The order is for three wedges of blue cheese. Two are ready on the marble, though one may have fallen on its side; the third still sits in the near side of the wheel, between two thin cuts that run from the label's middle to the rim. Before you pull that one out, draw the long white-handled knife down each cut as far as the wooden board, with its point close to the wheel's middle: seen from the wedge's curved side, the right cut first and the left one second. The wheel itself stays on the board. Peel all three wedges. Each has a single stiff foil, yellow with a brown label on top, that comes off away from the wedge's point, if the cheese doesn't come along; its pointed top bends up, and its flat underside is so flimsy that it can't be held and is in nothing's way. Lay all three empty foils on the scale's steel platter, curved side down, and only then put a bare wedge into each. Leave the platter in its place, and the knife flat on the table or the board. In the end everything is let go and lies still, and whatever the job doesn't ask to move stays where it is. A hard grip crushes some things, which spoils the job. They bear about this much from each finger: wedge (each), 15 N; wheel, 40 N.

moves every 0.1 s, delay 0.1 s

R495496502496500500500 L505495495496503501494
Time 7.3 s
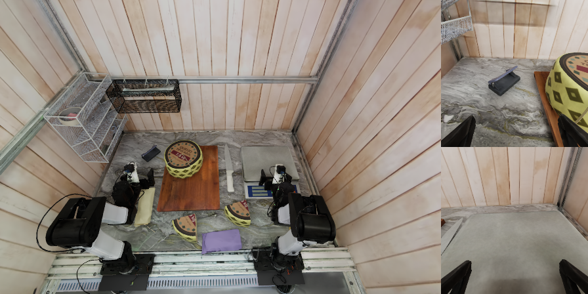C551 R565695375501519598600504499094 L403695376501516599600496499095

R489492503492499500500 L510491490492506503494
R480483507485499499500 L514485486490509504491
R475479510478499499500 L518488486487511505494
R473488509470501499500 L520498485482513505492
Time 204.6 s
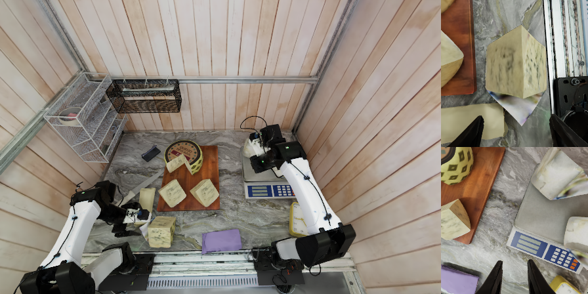C551 R537660360482590540593502537025 L420696308550587498497499400077

L510483497484464502507
L511481500482457502509
L511481501480452502506
L511484502478449501507
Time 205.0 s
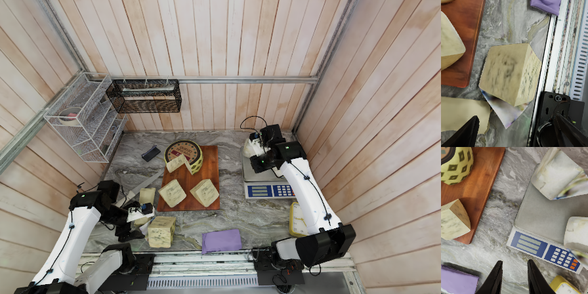C551 R537660360482590540593502537025 L424692306549587499525485404088

L510487503478448500500
L510490505478447499500
L510491507480446498500
L511492509482446498500
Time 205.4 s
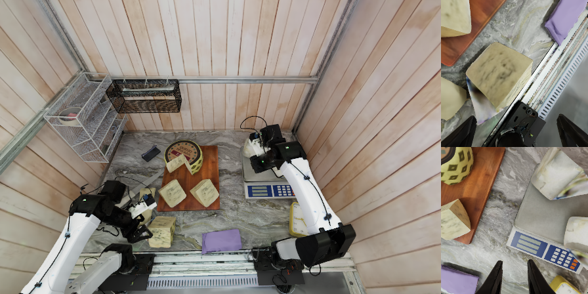C551 R537660360482590540593502537025 L429689302549587500563465431093

L511493511483446497500
L509494512486453497500
L507496513489459497500
L503498514494472499500
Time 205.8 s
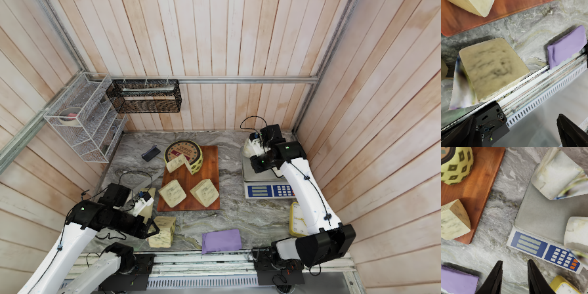C551 R537660360482590540593502537025 L433686300549587506584454472093

L501499513498482500500
L499499513501489500500
L499499512503494501500
L499499512505496501500
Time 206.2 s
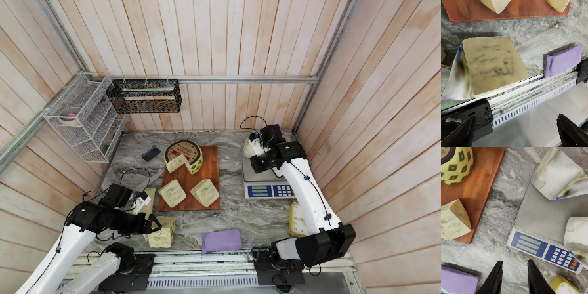C551 R537660360482590540593502537025 L434686301549587508587452491093

L499499512505498501500
L499499510505499501500
L499500507503500501500
L499500504
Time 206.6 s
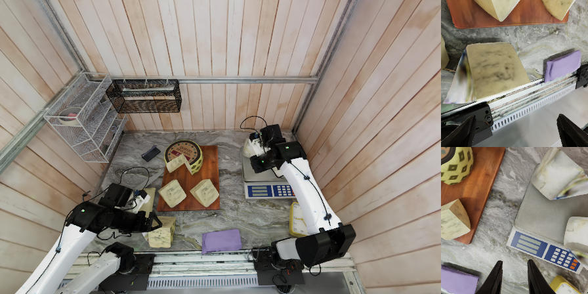C551 R537660360482590540593502537025 L434686303548587511588453492093

hold
hold
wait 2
L500507501500502499500
L500514502499503499500
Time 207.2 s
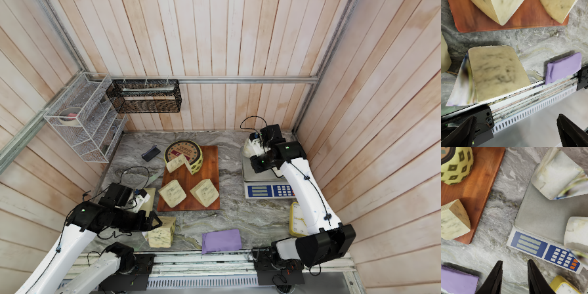C551 R537660360482590540593502537025 L434686304548587512588453492093

L501520503499503498500
L502521503500503497500
L503519503501503497500
L504518503502502497500
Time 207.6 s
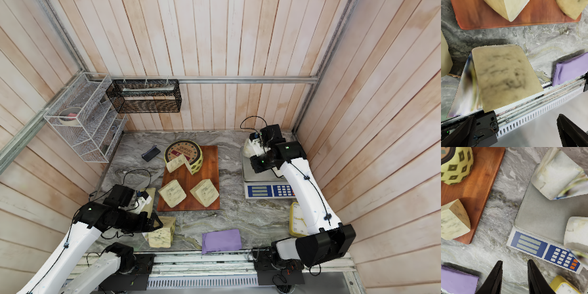C551 R537660360482590540593502537025 L433693304546588510589454492093

L499514504502502497500
L493511504502502497500
L487508504502502497500
L486508501502504497500
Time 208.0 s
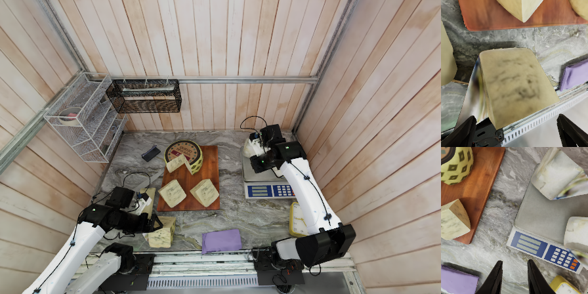C551 R537660360482590540593502537025 L430699306546588511589454494093

L486508498501505497500
L487508496501506497500
L502501494500507497500
L517494492500507498500
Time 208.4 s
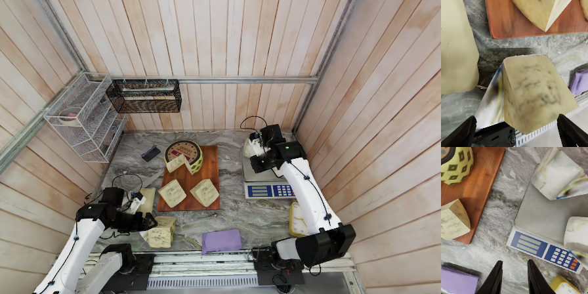C551 R537660360482590540593502537025 L424702308545588514589455495093

L528488491500506499500
L528486495500500500500
L519487501501494506500
L511490505501491510500
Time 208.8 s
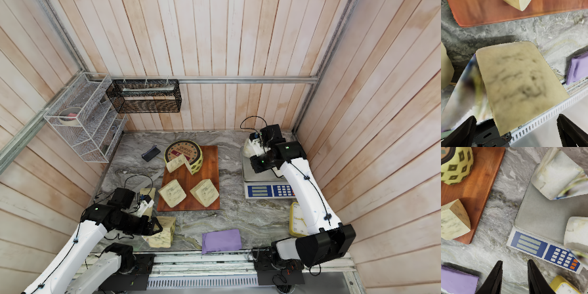C551 R537660360482590540593502537025 L431700303546589507588456484093

L506493507502490514500
L503495508502489516500
L503496508502490514500
L503495509503490512500
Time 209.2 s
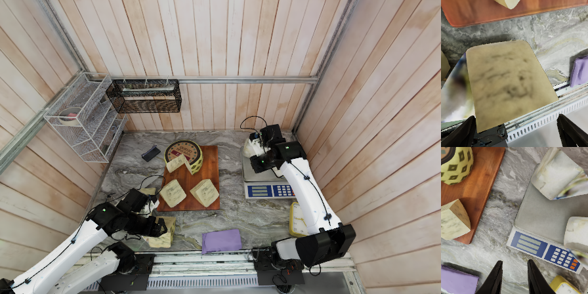C551 R537660360482590540593502537025 L435699303534594507593468484093

L504496509503491508500
L506495508503493505500
L505497508503493506500
L503498507504495508500
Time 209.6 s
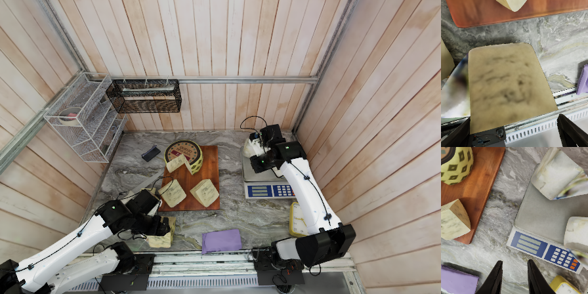C551 R537660360482590540593502537025 L436700304524597509597477488093

L503499506504495509500
L502499506504496509500
L502499506504495509500
L501499506504496509500
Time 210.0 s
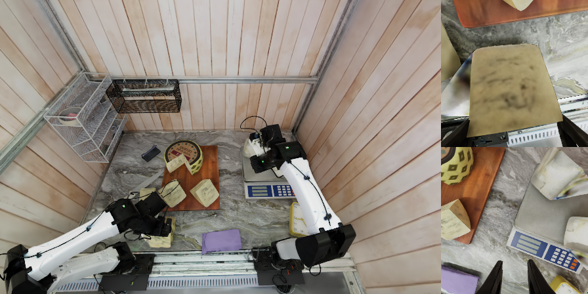C551 R537660360482590540593502537025 L437702304512599510599489489093

L501502506503496507500
L501503506503496505500
L501504505503497503500
L501505504503498502500
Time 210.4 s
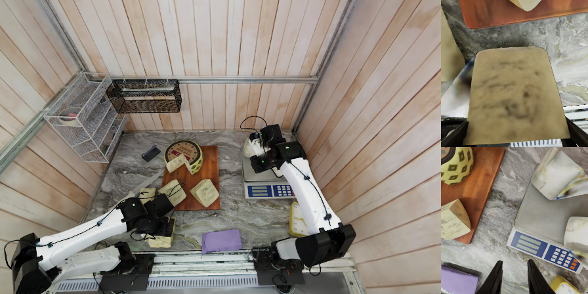C551 R537660360482590540593502537025 L437704305503599511600498490093

L500506504503498501500
L499509503502498502500
L499509502
L499507502
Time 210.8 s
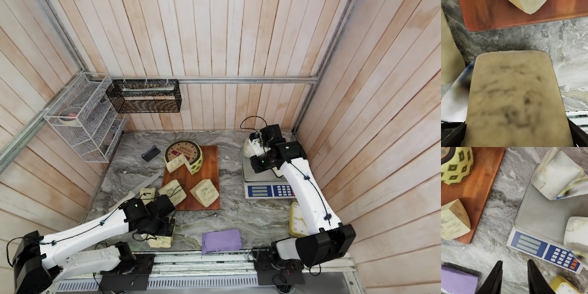C551 R537660360482590540593502537025 L437706305502599512600499491093

L500504501
hold
hold
hold
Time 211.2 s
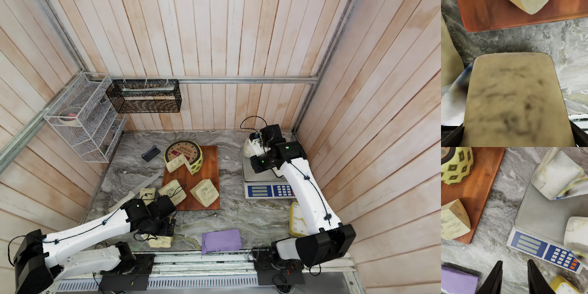C551 R537660360482590540593502537025 L437707306501599512600500492093

L499501500501499501495
L499501500501500501495
L499500500500500500495
hold
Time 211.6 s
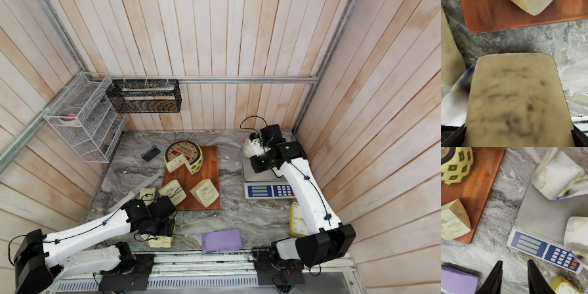C551 R537660360482590540593502537025 L436708306500599513600501492089

hold
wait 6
L500500500500500500495
L501500500500500500495
L500500500500500500495
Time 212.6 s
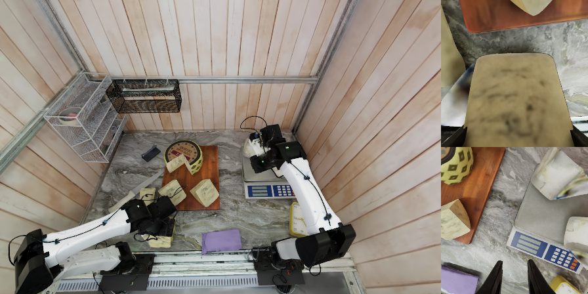C551 R537660360482590540593502537025 L436708306500599513600501492087

L500500500500500500508
hold
hold
hold
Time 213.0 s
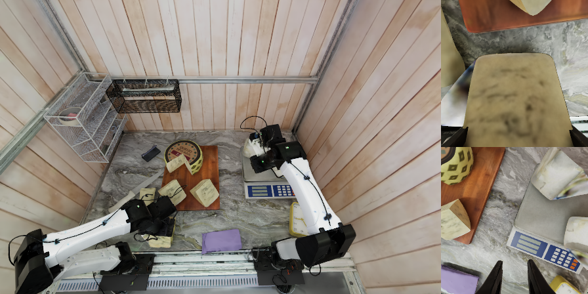C551 R537660360482590540593502537025 L436708306501599513600501492086

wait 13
L500491500
L500482500
L501465500
L501448501
L503438505503503499500
L502438507504506500500
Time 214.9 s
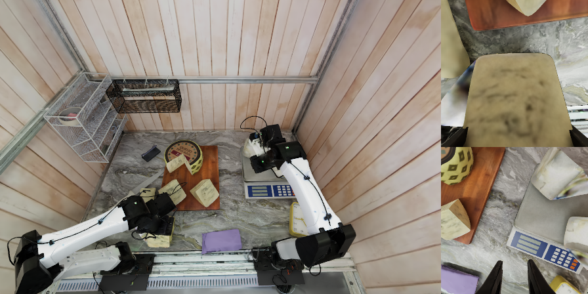C551 R537660360482590540593502537025 L437699305502599512600499492086

L504446509504516502500
L506453512504524505500
L511457517506532505500
L516458522508537504500
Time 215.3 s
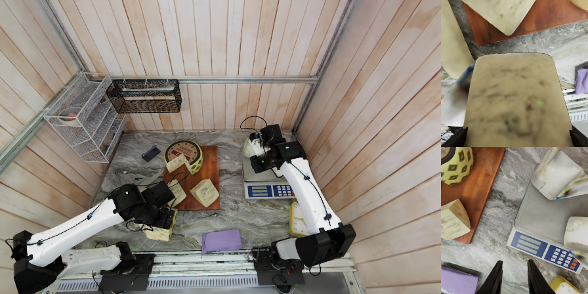C551 R537660360482590540593502537025 L441684308504599513597499477086

L518460525510541503500
L519463527511542504500
L519468528512542504500
L520472529513542505500
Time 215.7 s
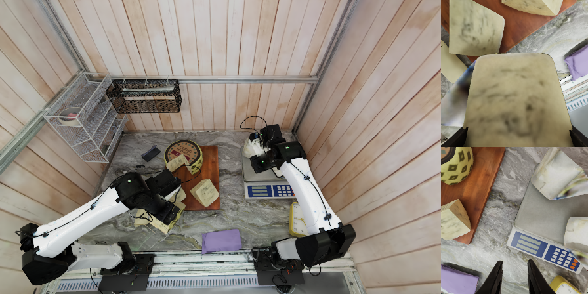C551 R537660360482590540593502537025 L447675315507599515582503443086

L521477530514542505500
L522480531515542505500
L524482533517542504500
L525483536518542503500
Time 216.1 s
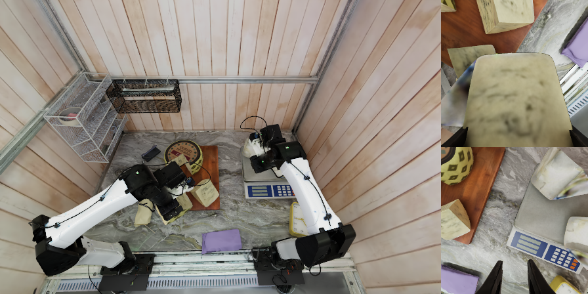C551 R537660360482590540593502537025 L452673321508598516552510415086

L527482538519542502500
L529481539520541501500
L531479540521541501500
L532477540521541500500
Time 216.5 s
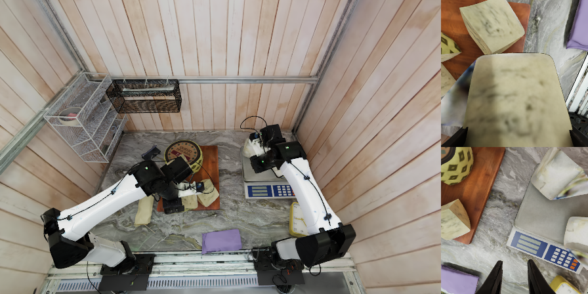C551 R537660360482590540593502537025 L458674328511598519513518402086

R492497501499497505500 L533474540522541501500
R484495502497494510500 L533473540522541501500
R470490504494489518500 L533471540523541501500
R457486506492483525500 L533470540524540502500
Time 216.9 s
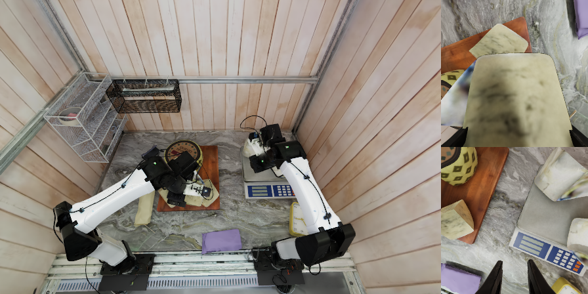C551 R534660360477589539592507539025 L465674336515596523472526408086

R450484505490480530500 L533469540524540502500
R447484502489479533500 L534467540525540502500
R445482500488478534500 L531467537523534500500
R445479499488478535500 L527467533521528498500
